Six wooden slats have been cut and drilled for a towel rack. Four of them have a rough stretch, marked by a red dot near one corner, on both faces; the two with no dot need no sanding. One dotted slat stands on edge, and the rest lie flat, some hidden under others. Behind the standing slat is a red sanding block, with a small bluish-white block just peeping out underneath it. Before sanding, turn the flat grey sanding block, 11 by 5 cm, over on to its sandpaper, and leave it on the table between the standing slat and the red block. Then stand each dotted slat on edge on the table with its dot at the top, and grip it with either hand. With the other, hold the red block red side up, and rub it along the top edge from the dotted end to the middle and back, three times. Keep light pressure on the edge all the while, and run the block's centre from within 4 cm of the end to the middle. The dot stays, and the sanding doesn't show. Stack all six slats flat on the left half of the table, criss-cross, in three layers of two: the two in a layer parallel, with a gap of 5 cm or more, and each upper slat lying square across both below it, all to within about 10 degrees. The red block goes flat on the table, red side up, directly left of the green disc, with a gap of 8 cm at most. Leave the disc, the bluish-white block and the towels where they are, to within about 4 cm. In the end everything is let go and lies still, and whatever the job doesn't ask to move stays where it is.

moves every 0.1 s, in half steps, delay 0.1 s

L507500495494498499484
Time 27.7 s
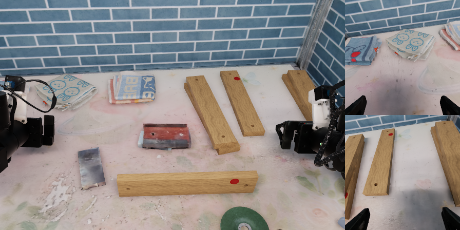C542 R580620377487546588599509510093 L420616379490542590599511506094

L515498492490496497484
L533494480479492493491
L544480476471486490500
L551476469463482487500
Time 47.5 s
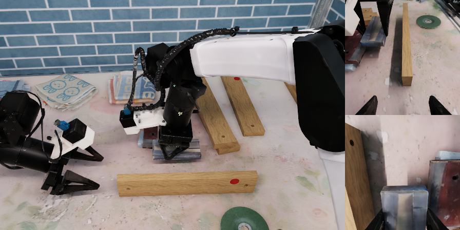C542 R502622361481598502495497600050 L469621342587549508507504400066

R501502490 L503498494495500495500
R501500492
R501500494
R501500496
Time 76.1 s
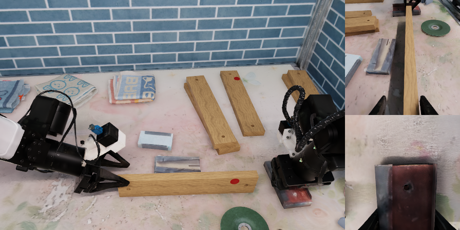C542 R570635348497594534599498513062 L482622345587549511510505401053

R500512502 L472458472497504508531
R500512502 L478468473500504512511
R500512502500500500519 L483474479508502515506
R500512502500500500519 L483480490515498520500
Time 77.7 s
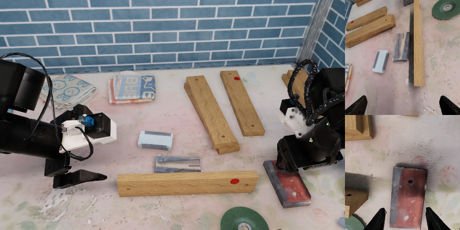C542 R568620350491593537597499526053 L473604342567565537510541409093

R443458488509440511500 L481484505523492525500
R443462490510438512500 L481482507525492526500
R441462492510438512500 L481482507524492528500
R438460495512438514500 L481480509524492528500
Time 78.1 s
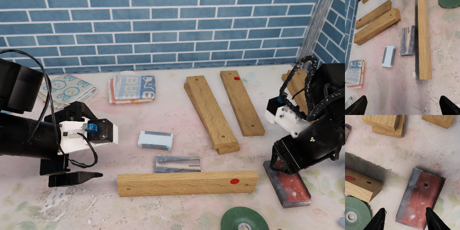C542 R562618348479592533587502550053 L471601342558567546508552415093

R438462495512438514500 L481476509526490528500
R438466493510438514500 L478472511527490526500
R439470491508438513500 L478470513529490526500
R439470489508438513500 L478468513529490526500
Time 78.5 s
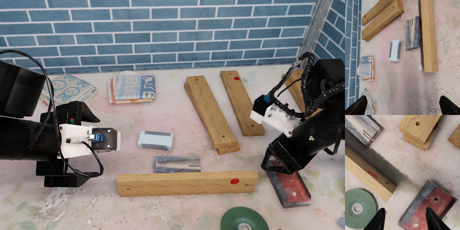C542 R556615348466589529569503572053 L470599341549567556503563422093

R439470487508438513500 L480468513529490526500
R439470485510438516500 L480466513529490526500
R439470485508438515500 L478466515529490524500
R439470485508438515500 L478464515529488524500
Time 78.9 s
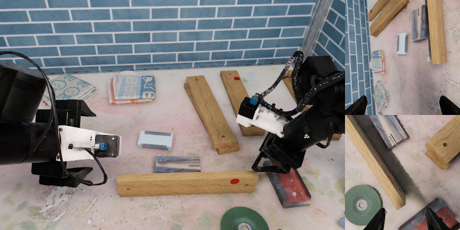C542 R549614347456587521546502589053 L468595341540564565497572431093

R439468485508438515500 L478464513529488524500
R440468482508438515500 L478464511529488526500
R442470480506438515500 L478462513529488526500
R450482481504448515500 L478464513527490524500
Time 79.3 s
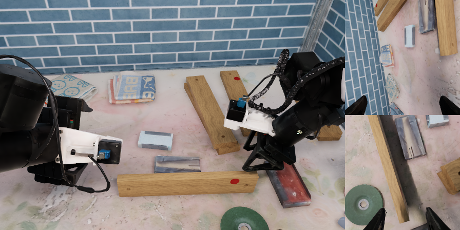C542 R542613347448585510519500598053 L466592342532560574491579440093

R460494482502460512500 L480466513526490520500
R470502482500470512500 L482468514522490515500
R474498484501478510500 L486472512518492513500
R478498487499484510500 L488478510515494510500
